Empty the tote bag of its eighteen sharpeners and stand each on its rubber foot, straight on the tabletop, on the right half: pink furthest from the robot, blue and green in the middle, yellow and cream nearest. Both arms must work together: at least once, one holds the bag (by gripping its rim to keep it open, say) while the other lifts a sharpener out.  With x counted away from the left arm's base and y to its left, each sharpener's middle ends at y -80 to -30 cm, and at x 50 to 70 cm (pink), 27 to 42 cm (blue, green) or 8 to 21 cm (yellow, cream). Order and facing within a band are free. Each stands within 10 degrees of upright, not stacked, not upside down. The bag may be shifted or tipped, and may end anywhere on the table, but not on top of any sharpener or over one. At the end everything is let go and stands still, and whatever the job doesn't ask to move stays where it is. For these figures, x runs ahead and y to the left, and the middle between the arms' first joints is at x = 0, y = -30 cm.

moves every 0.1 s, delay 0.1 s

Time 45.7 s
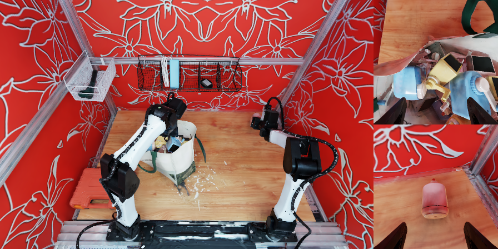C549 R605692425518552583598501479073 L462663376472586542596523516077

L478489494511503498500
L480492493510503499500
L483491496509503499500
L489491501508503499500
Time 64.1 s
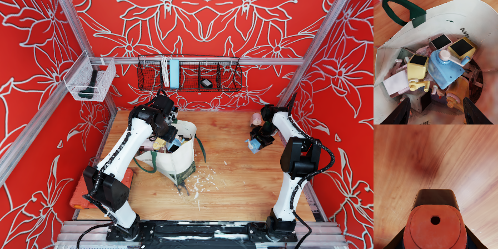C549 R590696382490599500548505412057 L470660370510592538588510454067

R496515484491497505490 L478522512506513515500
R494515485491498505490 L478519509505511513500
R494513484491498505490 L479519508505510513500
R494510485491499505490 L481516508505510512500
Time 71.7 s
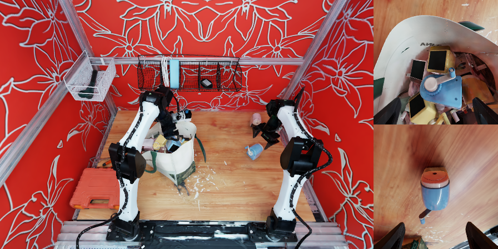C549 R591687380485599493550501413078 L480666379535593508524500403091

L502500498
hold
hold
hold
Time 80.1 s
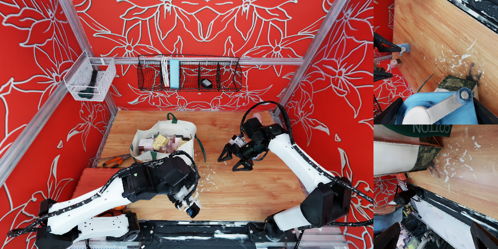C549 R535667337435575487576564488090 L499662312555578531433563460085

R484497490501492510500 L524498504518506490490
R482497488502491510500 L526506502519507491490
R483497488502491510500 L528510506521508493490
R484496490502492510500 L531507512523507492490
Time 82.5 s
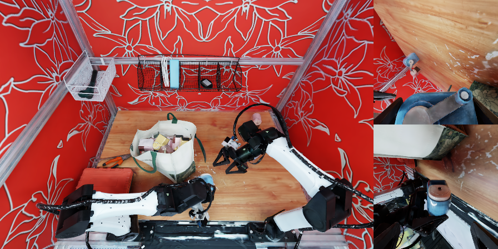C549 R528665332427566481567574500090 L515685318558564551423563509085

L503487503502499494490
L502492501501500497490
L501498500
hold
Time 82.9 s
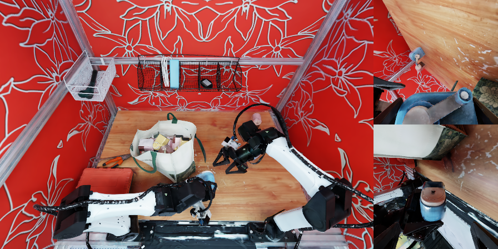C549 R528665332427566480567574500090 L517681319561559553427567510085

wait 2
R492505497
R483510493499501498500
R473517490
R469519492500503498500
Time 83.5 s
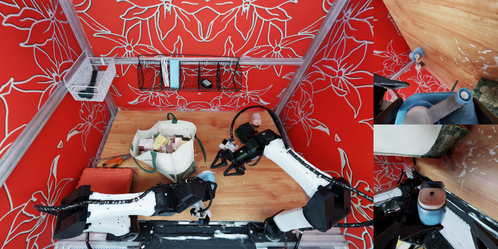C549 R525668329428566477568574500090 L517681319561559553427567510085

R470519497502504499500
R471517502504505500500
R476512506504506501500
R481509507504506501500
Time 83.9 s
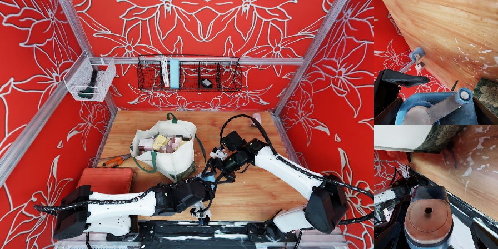C549 R516677325430567475569572499090 L517681319561559553427567510085

R488503509503505501500
R493500509503504501500
R496499508502503500460
R498499506502503500460
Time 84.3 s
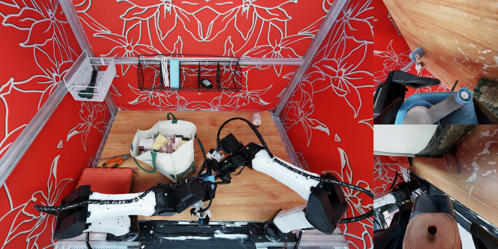C549 R513678325429567478568573499081 L517681319561559553427567510085

R498500505501503499460
R499500505501503499460
R499500505502503499460
R499500505502503499460
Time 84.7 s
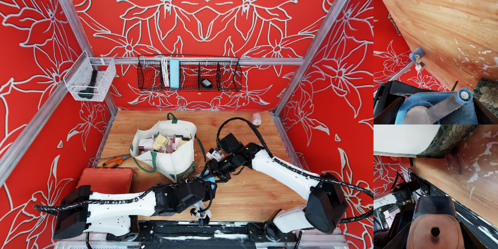C549 R513678325428566478568573499057 L517681319561559553427567510085

R499500504 L499500500500500500514
R499500504 L500500500500500500508
R500500504 L500500500500500500507
R500497500
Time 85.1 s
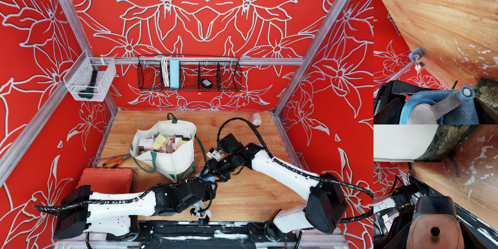C549 R513679327429568481570572497057 L516681319561559553426567510091

R499495498500498502490
R499496498501498502490
R499496498501498502490 L494494494
R499496498501498502490 L488488488
R499496498500498502490 L478479482499499499500
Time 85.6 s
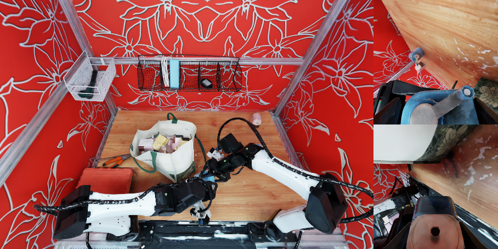C549 R513679327429568481570571497057 L516681319561559553426567510091

R500496498 L471472480499497499500
R505498500504495500490 L471467493496491497486
R510498501507492498490 L472466507492484496486
R517500503510488495490 L474470520490479495492
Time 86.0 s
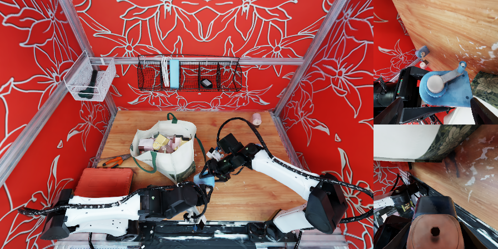C549 R513679326429568480569572501057 L511671313564556553430570510082

R523501508513485493490 L473473526488477495500
R521502509511488493490 L477483520490482497500
R526509513509486490490 L479481520491482495500
R532515516508485488490 L480481521490481494500
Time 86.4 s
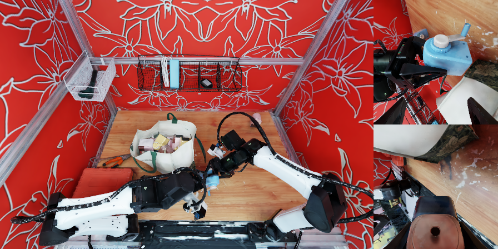C549 R518678329434573481570569519057 L505660320557557559435575491078

R529513516506487489490 L483484519492483495500
R530515518506486489490 L485483519492484494500
R530515519505485488490 L485485519492484494500
R531516523504485488490 L484485521492483494500
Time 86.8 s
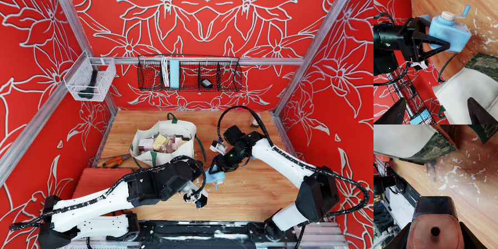C549 R525681336443580481572560534057 L502653327551556565443579476078

R532519526505484487490 L484481522492483492500
R532519525505482486490 L483481523492482491500
R527516519503484488490 L485485520493484492500
R527516520503483487490 L484485522492483491500
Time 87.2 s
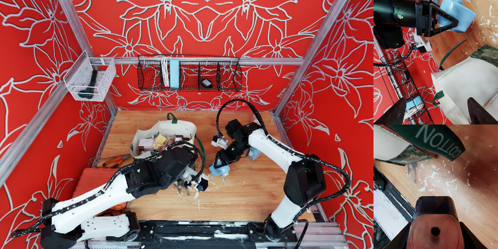C549 R532686347454587482572549549057 L498645336544556571455582464078

R528517521504481486490 L482485525491481490500
R523514514502486488490 L485489520493484492500
R523514514502485487490 L485490521493484490500
R524513514502483486490 L483491523492482490500
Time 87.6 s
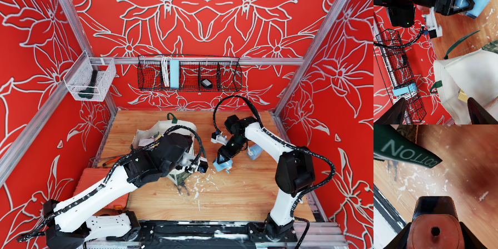C549 R537689355465592483567537564057 L493640344537555575470583453078

R524513520503480485490 L479490531491478488500
R525515520503478484490 L478490533491476486500
R525514517502478482490 L477497531490477486500
R524512515502477482490 L477502531489477486500
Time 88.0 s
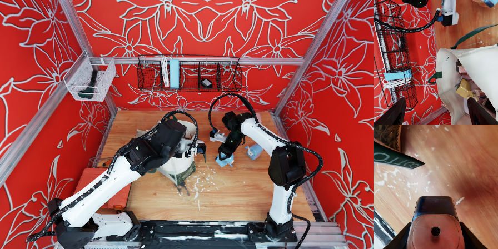C549 R540692364478597487557524579057 L488635355526556579491582444078

R522510514502477482490 L477507529488477486500
R521509513501477482490 L477511528488477486500
R520508512500477481490 L477518525487477486500
R517507511500477481490 L477522523486477486500
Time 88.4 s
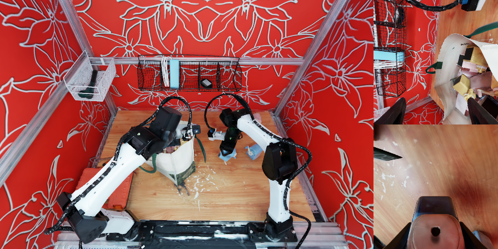C549 R545694372493599493541510591057 L480637366515561578515577438078

R515506509499477481490 L478528520485477486500
R515505508499478481490 L478531517485478486500
R515511504498482483490 L479536512484478487500
R515518500497486485490 L479539509484478488500
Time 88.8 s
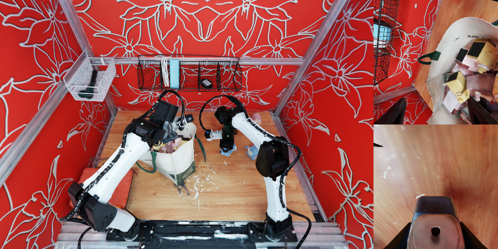C549 R546695378506600499521499598057 L473645374505569572538565434078

R513524496495492488490 L481543504483478488500
R511529495495495491490 L481546500482478489500
R509526493494498492490 L487536495485484492500
R508519493495499493490 L487540490484484493500
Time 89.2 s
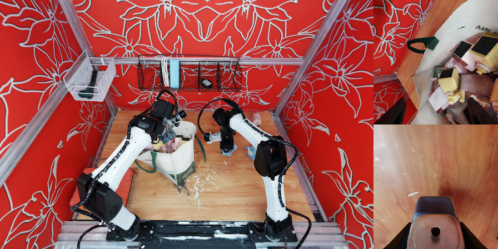C549 R547698379512599501512497599057 L467655378499578562557552436078

R507512494496500494490 L487545487482483494500
R508510492495500494490 L485547485482483495500
R508510491494500494490 L485547484482484496500
R508514490494500494490 L490533485486489497500
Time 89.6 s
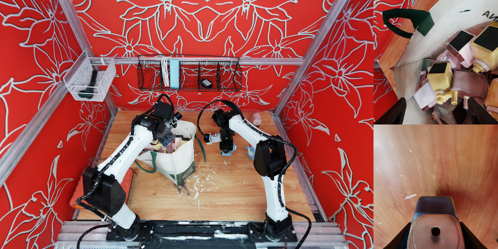C549 R547700380513599502511497599057 L464666377496586552569540440078

R508516490494500495490 L493519488491492498500
R506518491495500496490 L495512490494495499500
R504517495497500497490 L495510491495496500500
R503515498 L495510491494497500500
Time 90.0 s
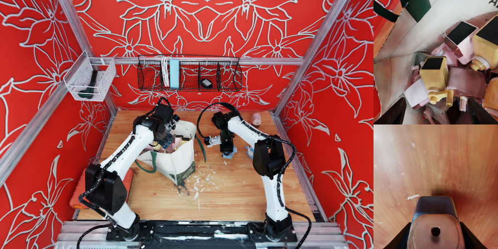C549 R548704378516599498511500599057 L463670375495588547573535442078

R502512498 L495509492495498500500
R502509498499500499521 L496508493495498501500
R502506498499500499521 L497507494496499501500
R502504498499500499519 L498504497
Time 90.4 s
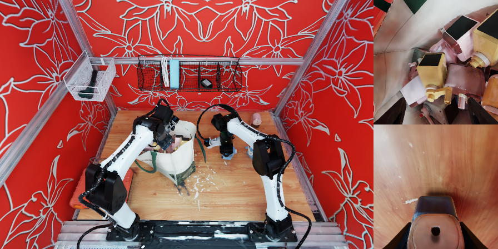C549 R548706378516599498511500599067 L462672374494590544575533442078

R502503498 L499502499
R502503497
R502503497
R501497498
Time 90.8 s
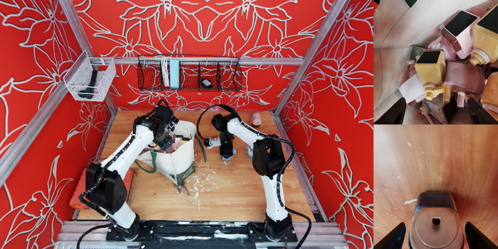C549 R549707378517599498511500599076 L462672373493591542575532442078

R500491499
R498479499501500500500
R497468500503500501500
R496463500503500501500
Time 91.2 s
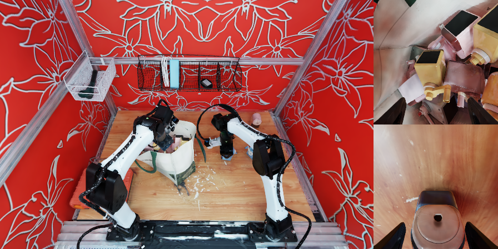C549 R549705378517599498511500599076 L462672373493591542575532442078

R497461499504501502500
R497461499504501502500
R499464497503501502500
R499469498503501502500
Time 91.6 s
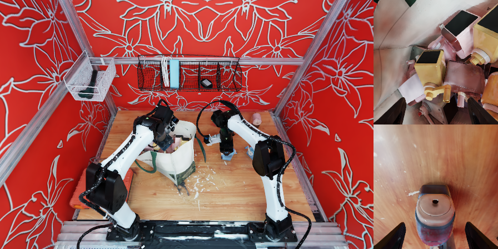C549 R547699379517599500510498600076 L462672373493591542575532442078

R499471497503501502500
R499473497503501501500
R499472498504501502500
R498472499504501502500
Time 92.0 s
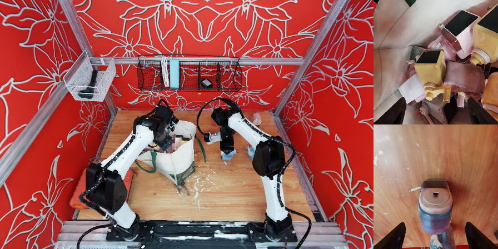C549 R547695378516599500510498600076 L462672373493591542575532442078

R499473499504502502500
R499473499504502502500
R499477498504502502500
R500480498503502502500
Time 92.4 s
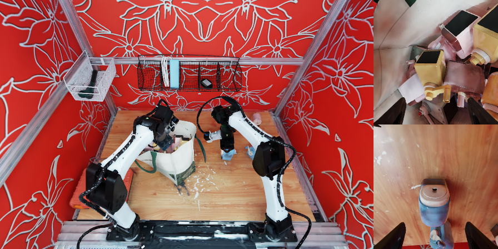C549 R547692379516599501509497600076 L462672373493591542575532442078

R500481499503502502500
R500481499504502502500
R499482500504502502500
R499483499504502502500
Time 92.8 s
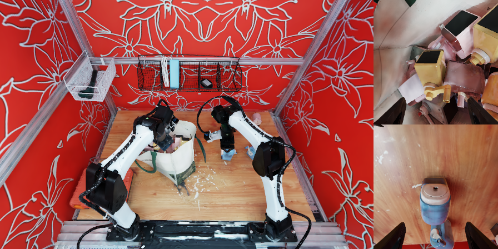C549 R547691378516599501510497600076 L462672373493591542575532442078

R499485499503501501500
R499489500
R499495500
hold
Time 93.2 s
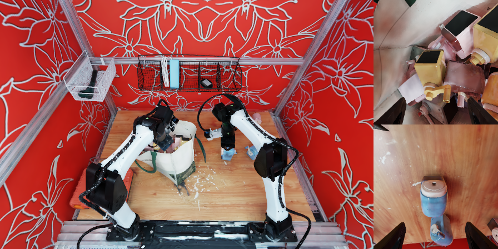C549 R546687378515599504511494599076 L462672373493591542575532442078

R501502500
R500502500
R500502501
R500502501
R500502501
R500502501
R500502501
R500502501
R500502500
R500502500
R500502500
R500502500
R500502500
R500502500
R500502500
R500502500 L502500503505500497500
R500502500 L504499506509500494500
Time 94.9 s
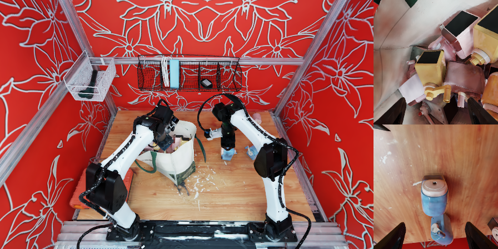C549 R547687378515599504511494599076 L462672373494590542575532442078

R500502500 L506499508515501490500
R500502500 L508495510519501486500
R500502500 L508492513520501486500
R500502500 L508492516519501487500
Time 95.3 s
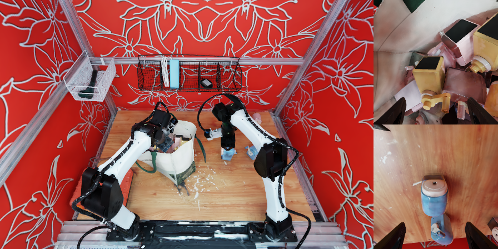C549 R547687378515599504511494599076 L463675375501586551577532445078

R500502500 L506499517513501491500
L503506514509501494500
L500512514506500497500
L499519513504500498500
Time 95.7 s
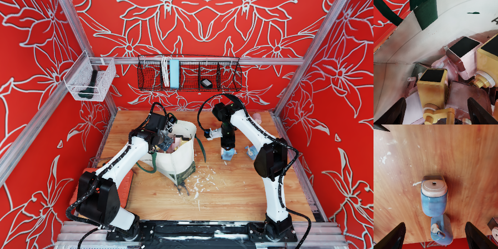C549 R547687378515599504511494599076 L463675379507579561580532449078

L499518510
L499519508
L500516506
L500515505
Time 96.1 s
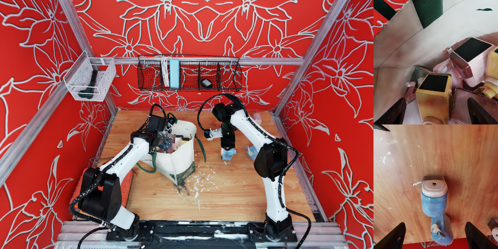C549 R547687378515599504511494599076 L463680383508578562580532450078

L500515504
L500512502
L500512502
L500513501
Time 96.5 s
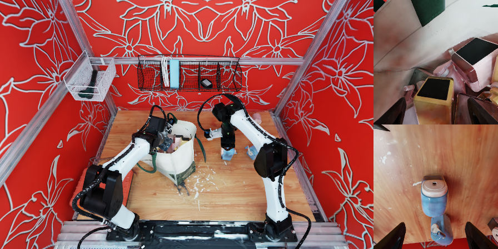C549 R547687378515599504511494599076 L463683384508577563580532450078

L499515501
L499515501
L499512500
L499510498
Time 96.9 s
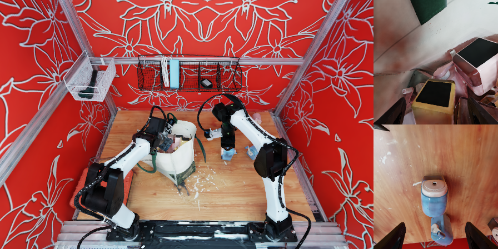C549 R547687378515599504511494599076 L462685386508577563580532450078

L500508497
L500508496
L499508496
L499508496
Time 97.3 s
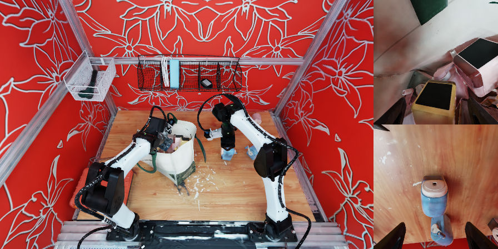C549 R547687378515599504511495599076 L462685386508577564580532450078

L500507496
L500503498
hold
hold
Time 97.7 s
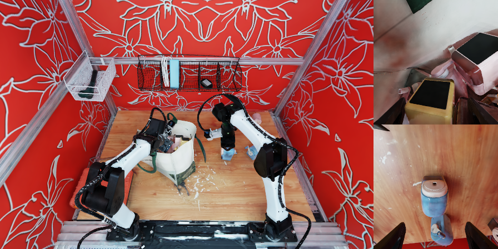C549 R547687378515599504511495599076 L462687385508578562580532449078

hold
L500499500500501500460
L500499500500501500460
L500500500500500500460
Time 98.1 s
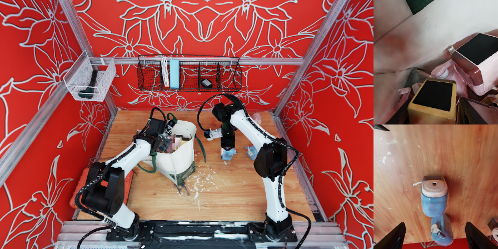C549 R547687378515599504511495599076 L462687385509577563580532449056

L499500499499500500460
L499501499499500500460
L499500499499500500460
hold
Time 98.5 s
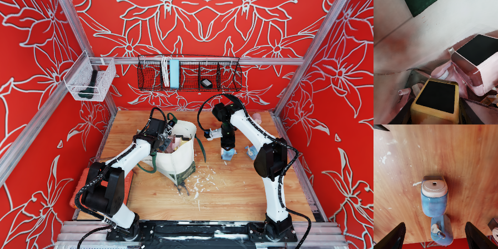C549 R547687378515599504511495599076 L462687385509577563580532449054

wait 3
L500496499
L500491499
L500483500
L500476500
L501474501
L502473502503500499490
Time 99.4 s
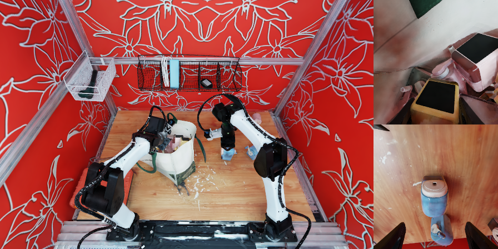C549 R547687378515599504511495599076 L462685385509579560580531448054

L503478503504500498490
L503481504505500498490
L503482504505500498490
L504482504506500498490
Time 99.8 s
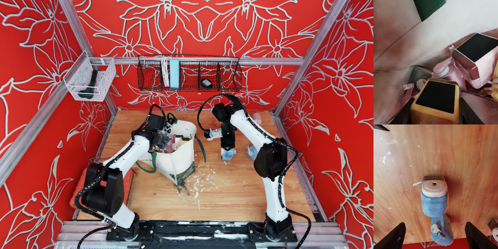C549 R547687378515599504511495599076 L461683384508580559580530448054

L504482505506500498490
L504482505506500498490
L504482505506500498490
L503484505505500499490
L502490504504500499490
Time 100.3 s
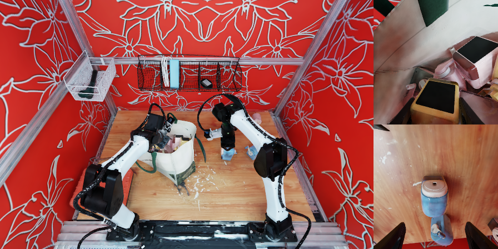C549 R547687378515599504511495599076 L462680385509579561580531448054

L501496503
hold
hold
hold
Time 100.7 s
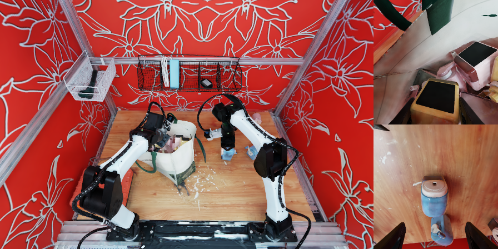C549 R547687378515599504511495599076 L462678385509578562580532449054

hold
L500502500
L500503499
L500503499
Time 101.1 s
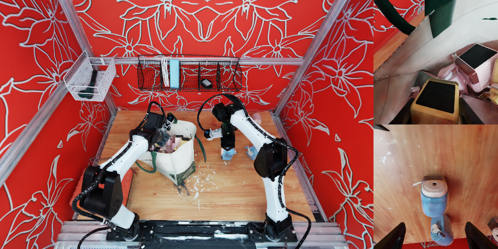C549 R547687378515599504511495599076 L462678386509577563580532449054

L500503498
L500503498
L500503498
L500503498
L500503499
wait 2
